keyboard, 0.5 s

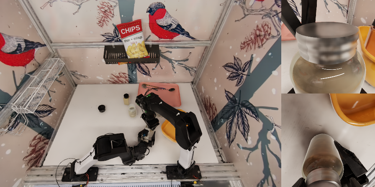R 58 764 373, 8 99 -11, 50 -14 -85, 54. L 58 841 368, 42 10 90, 91 -6 -41, 62. Camera 883, -1 76 65, 100 1 0

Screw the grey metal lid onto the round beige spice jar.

R> a1 r26 w2 q1 j1 x2 L> f1 s1 j1 z25
